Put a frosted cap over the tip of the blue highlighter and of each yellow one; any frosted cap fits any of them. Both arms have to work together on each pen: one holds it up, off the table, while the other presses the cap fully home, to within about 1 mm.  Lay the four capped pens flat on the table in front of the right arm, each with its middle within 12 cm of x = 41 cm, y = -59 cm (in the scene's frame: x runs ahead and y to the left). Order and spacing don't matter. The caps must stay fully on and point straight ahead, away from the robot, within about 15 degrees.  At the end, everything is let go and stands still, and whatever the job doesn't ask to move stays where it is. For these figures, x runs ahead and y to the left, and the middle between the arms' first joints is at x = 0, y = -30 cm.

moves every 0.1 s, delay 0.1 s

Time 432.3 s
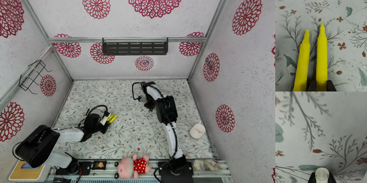C551 R529721379515598486555503583014 L447719350541571558581501442013

R500478500500501501490 L500478499
R499466501 L501465500501500500490
R496465500501508501490 L513463500502504499490
R495469495501514501490 L524469498502507499490
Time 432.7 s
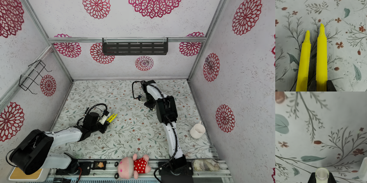C551 R529716379515598486556503583014 L447713349540572557581501442013

R492481486499527500490 L544485488501513500490
R486487481499538501490 L558493482500517500490
R479489479500548502490 L567495482501519499490
R474490478501555502490 L568493486502519498490
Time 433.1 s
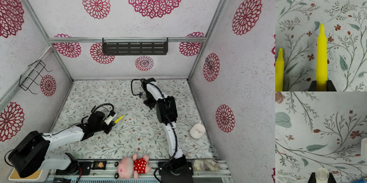C551 R527713376514597482574502567014 L461710344548573548570501429013

R473490476501559503490 L556490492503514497490
R473488476502561503490 L545488497504510496490
R471486480504562503490 L527488501504505495490
R470486484505563503490 L517489504503503495490
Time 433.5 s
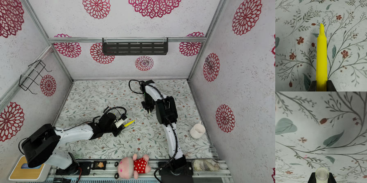C551 R521713368504597475598501520014 L476710339554574539557501418013

R468487486505563503490 L511489506503501495490
R468489487505563503490 L511489506503501495490
R469490489505561503490 L511488506504501495490
R470490491505560503490 L510488507504501495490
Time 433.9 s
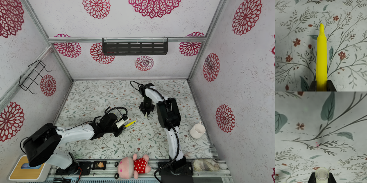C551 R513712361493597478593498462014 L477711339555574538556501417013

R474490496505551504490 L509489506503501496490
R477490499505543504490 L507492504502500497490
R483491504505530504490 L504496502
R487491505504519504490
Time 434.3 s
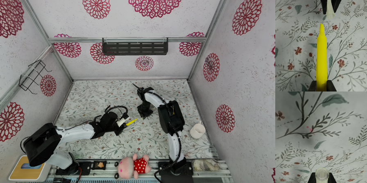C551 R508712357486598486566499424014 L480708341558571540556501417013

R491491506504511503490
R493491505504506503490
R494491503504503503490
R495491503503502503490
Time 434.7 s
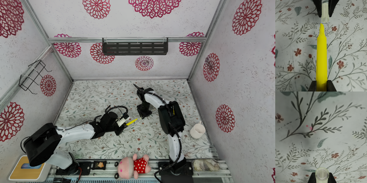C551 R506712358484598489556500417014 L480707341558571540556501417013

R496492502503501503490
R497495502
R498498501
hold
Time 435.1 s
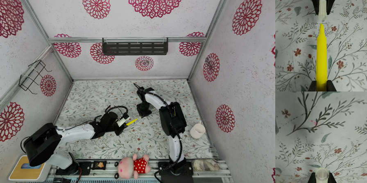C551 R505710359481598492555504416014 L480707341558571540556501417013

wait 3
R500501499
R499501499
R497501498
R495500497
R493500495499500499490
